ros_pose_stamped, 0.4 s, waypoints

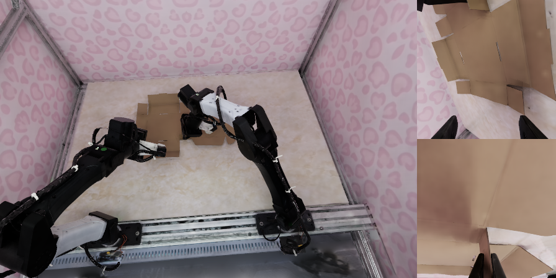R 369 40 36, -9 40 -91, -98 -19 1, 8. L 310 192 126, 64 -17 -75, -70 26 -66, 62. Camera -128 -24 857, 50 -3 -86, -7 -100 0
right_pose: {position: {x: 0.3692, y: 0.0401, z: 0.0355}, orientation: {x: -0.754, y: 0.623, z: 0.165, w: 0.130}}
right_gripper: {position: 0.0083}
left_pose: {position: {x: 0.3095, y: 0.1917, z: 0.1259}, orientation: {x: -0.543, y: 0.761, z: -0.274, w: 0.225}}
left_gripper: {position: 0.0623}

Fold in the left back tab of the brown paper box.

right_pose: {position: {x: 0.3710, y: 0.0414, z: 0.0400}, orientation: {x: -0.753, y: 0.622, z: 0.167, w: 0.133}}
right_gripper: {position: 0.0000}
left_pose: {position: {x: 0.3095, y: 0.1917, z: 0.1259}, orientation: {x: -0.543, y: 0.761, z: -0.275, w: 0.224}}
left_gripper: {position: 0.0620}
